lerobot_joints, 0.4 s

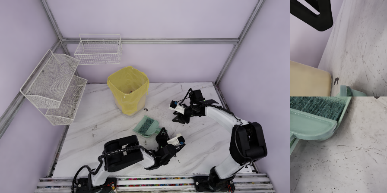R joints 12 94 66 -39 -34 -54, 341 -131 122, 20 61 -77, 95 -30 1, 45. L joints -73 118 48 48 -62 48, 264 -63 90, 97 -17 -18, -23 -36 -90, 18. Camera -128 71 893, 63 -2 -77, -2 -100 1
{"right_j1.pos": 11.8, "right_j2.pos": 94.1, "right_j3.pos": 65.9, "right_j4.pos": -39.2, "right_j5.pos": -34.1, "right_j6.pos": -54.1, "right_grip.pos": 49, "left_j1.pos": -73.1, "left_j2.pos": 118.1, "left_j3.pos": 48.5, "left_j4.pos": 48.1, "left_j5.pos": -62.4, "left_j6.pos": 48.3, "left_grip.pos": 20}

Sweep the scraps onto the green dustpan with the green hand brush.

{"right_j1.pos": 11.8, "right_j2.pos": 94.1, "right_j3.pos": 66.0, "right_j4.pos": -39.2, "right_j5.pos": -34.1, "right_j6.pos": -54.1, "right_grip.pos": 49, "left_j1.pos": -75.3, "left_j2.pos": 117.4, "left_j3.pos": 47.1, "left_j4.pos": 43.7, "left_j5.pos": -65.4, "left_j6.pos": 45.9, "left_grip.pos": 26}
